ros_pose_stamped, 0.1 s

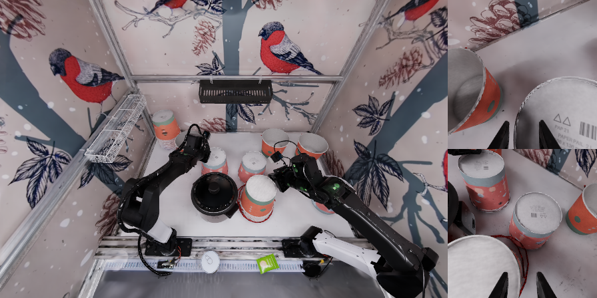R 233 -150 246, 64 40 -65, 60 -79 11, 27. L 423 163 171, 73 -22 -64, -39 -91 -13, 27. Camera -152 55 849, 66 1 -75, 1 -100 0
right_pose: {position: {x: 0.2327, y: -0.1501, z: 0.2464}, orientation: {x: -0.853, y: -0.313, z: -0.409, w: 0.085}}
right_gripper: {position: 0.0266}
left_pose: {position: {x: 0.4234, y: 0.1629, z: 0.1706}, orientation: {x: 0.883, y: -0.206, z: 0.421, w: 0.026}}
left_gripper: {position: 0.0268}

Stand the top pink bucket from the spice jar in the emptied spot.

right_pose: {position: {x: 0.2327, y: -0.1501, z: 0.2464}, orientation: {x: -0.853, y: -0.314, z: -0.408, w: 0.085}}
right_gripper: {position: 0.0269}
left_pose: {position: {x: 0.4218, y: 0.1661, z: 0.1631}, orientation: {x: 0.885, y: -0.206, z: 0.416, w: 0.028}}
left_gripper: {position: 0.0271}
